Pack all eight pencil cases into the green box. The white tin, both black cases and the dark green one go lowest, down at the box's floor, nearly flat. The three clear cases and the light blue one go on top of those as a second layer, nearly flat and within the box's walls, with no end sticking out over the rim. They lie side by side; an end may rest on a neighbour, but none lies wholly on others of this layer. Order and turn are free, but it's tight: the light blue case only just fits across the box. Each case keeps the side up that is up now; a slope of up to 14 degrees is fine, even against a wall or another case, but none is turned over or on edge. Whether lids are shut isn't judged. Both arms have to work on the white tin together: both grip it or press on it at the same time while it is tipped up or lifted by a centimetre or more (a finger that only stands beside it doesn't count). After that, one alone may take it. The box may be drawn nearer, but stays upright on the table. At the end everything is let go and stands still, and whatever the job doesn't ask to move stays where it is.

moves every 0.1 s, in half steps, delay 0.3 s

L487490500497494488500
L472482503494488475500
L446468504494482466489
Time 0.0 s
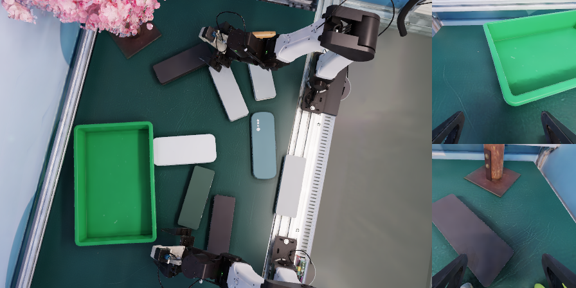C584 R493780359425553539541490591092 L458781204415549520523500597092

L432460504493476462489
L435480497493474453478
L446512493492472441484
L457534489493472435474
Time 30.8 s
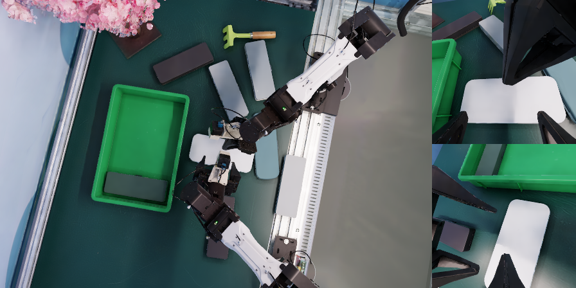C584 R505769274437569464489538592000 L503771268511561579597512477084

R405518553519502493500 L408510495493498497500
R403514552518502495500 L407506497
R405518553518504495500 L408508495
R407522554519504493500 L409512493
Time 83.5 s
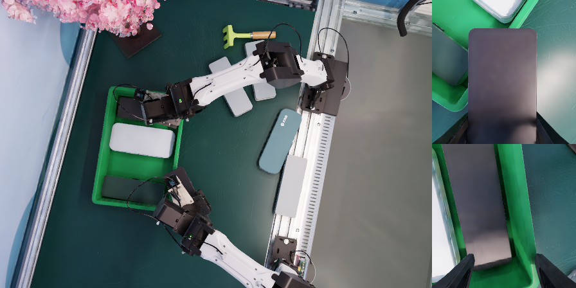C584 R465781311469592525536487592075 L477776240484593532586497552068

R574468525496538518506 L417478546505454509490
R578474527497538516500 L421478543505456509490
R581476529497538516500 L423480542503454508490
R582480531498538514500 L426480541503454508490
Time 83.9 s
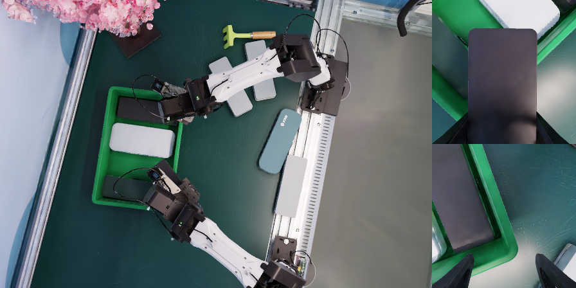C584 R478780315470591530551489585080 L467774247477593529575498566068

R581482531498538514500 L427482539501454507490
R581482531500540515507 L428484537501454507490
R581486529500540515507 L429488535501452507490
R576488526500536513500 L435488532501456507490
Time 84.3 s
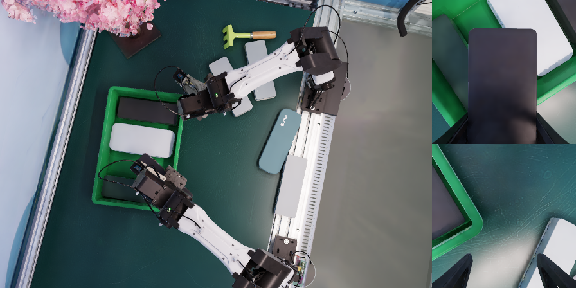C584 R491780319472590534565491575080 L458773253471593524561498579068

R567490527501532512500 L441492528499456506490
R559490525502530510500 L448492522499458506490
R554492522503526508500 L451492519499462506490
R548492520504522506500 L458494514499466506490
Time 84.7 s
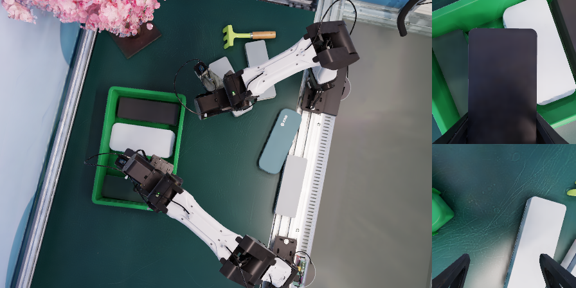C584 R502780322474589538577496563087 L450773259467593518545498589068

R538490518505516504500 L465494508499474506490
R534492518504516502500 L471496506499476506490
R532494517504514502500 L473498505499476506490
R535498516504516502500 L472498509498474508490
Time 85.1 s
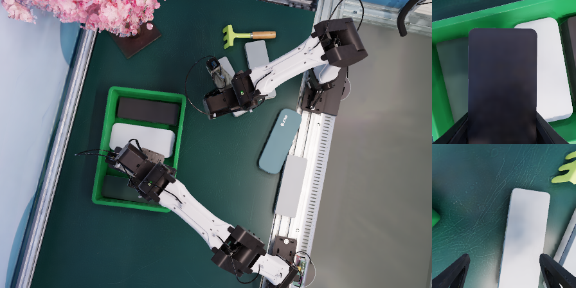C584 R507780324475588541584498554087 L445773262465593513532499595068

R536498517505516503500 L471500511498474508490
R535496516505516503500 L471500511498474508490
R533494515505512503500 L472498507498476508490
R526490514504508502500 L477496503498482508490
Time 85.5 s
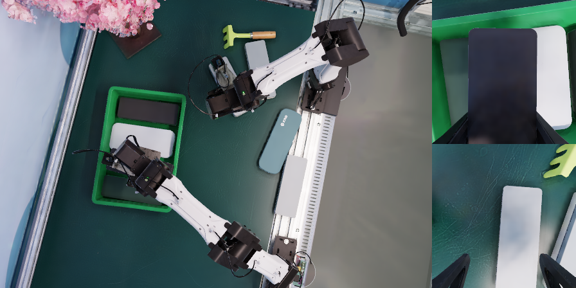C584 R509782324477588542587499549087 L443774263465593509523499597068

R523488513504506500500 L480494500498486508490
R518488513 L482492501500490509490
R518488513 L481492502500492509490
R516488512 L480492504500494509490
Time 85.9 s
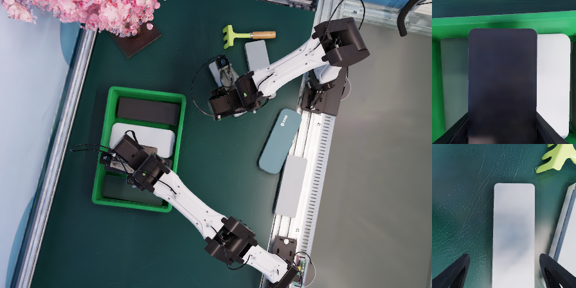C584 R511782325478588543590500544087 L442775264464593506516500599068

R516490509 L480492504500494509490
R512494508 L483492503500496509490
R509500504 L488496503499498506490
R505500503 L492498503
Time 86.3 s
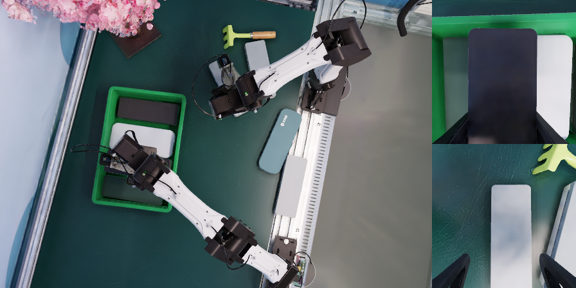C584 R512781326478587544590500543087 L441775264463593505514500599068

L494498504
L496498505
L498498504
hold
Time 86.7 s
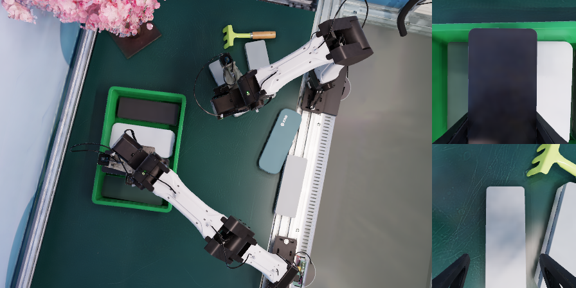C584 R513781327480587546590499543087 L440774264461592504513501599068

hold
hold
hold
L495514497502500501490
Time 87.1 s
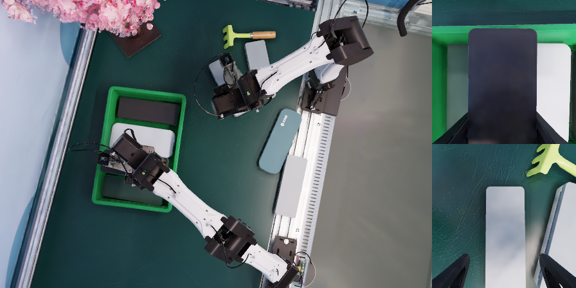C584 R513781327479587546590499543087 L440774264460592505513500599068

L489526495504502502490
L492548494
L501562494
L501562494
L497558497
L497554497
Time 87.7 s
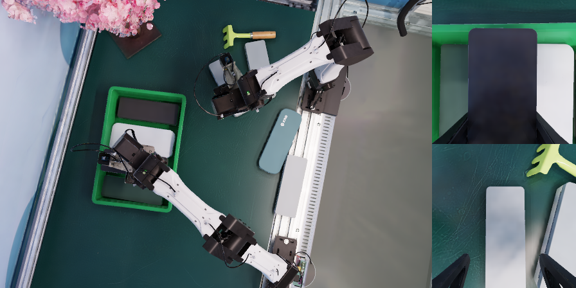C584 R513781327479587546590499543087 L439780264460591505513500599068

L497550497
L500546496501502498490
L502546492
L505538489
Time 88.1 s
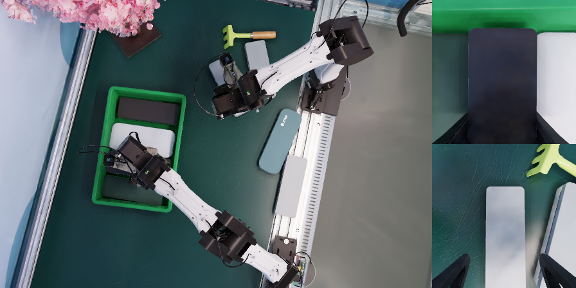C584 R513781327479587546590499543087 L439788264459591506513499599068

L509536486494502493490
L513536482493502490514
L515534481492502490507
L518522484493502490500
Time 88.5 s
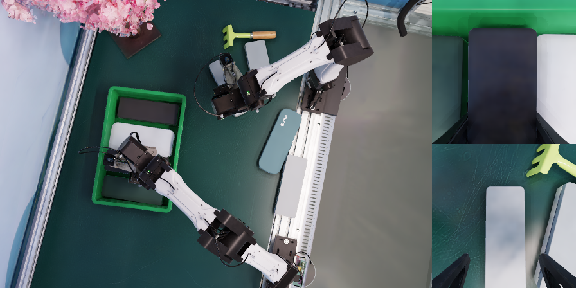C584 R513781327479587546590499543087 L438789266456590508513497599069

L521508488493504490500
L521484488492504490500
L521460488492504490500
L520432490493506490500
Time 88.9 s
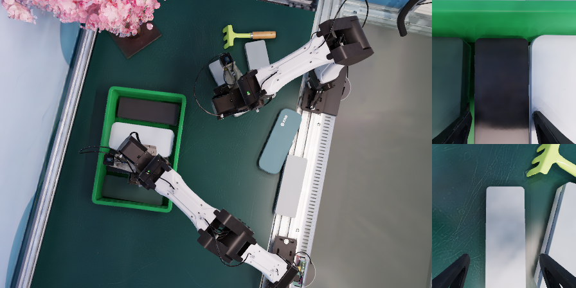C584 R513781327479587546590499543087 L438789266456590508513497599074

L517414492496510494500
L544430490498526495500
L573448485498542495500
L598458483500548496500
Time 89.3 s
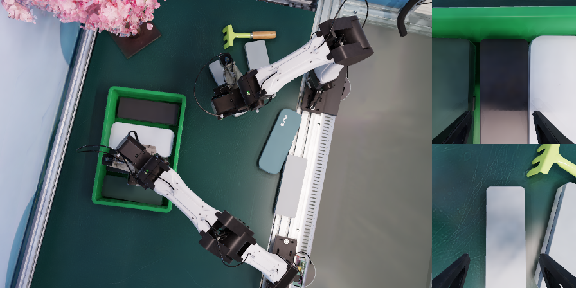C584 R513781326479587545590499543087 L439782265459591506515500599074

L596450493506550501500
L579446510510546507500
L579452514512544508500
L581460511510544507500
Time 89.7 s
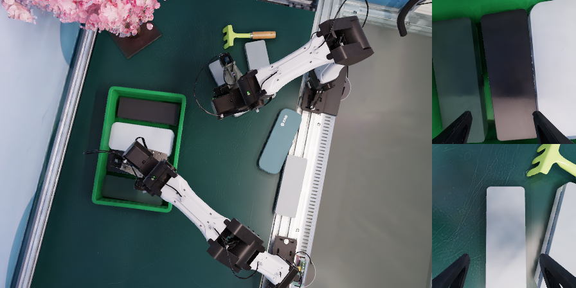C584 R513781326479587545590499543087 L451782259466594508530503595074

L589466503509544504500
L591466502511542505500
L591466502511542505500
L593468503512542503500
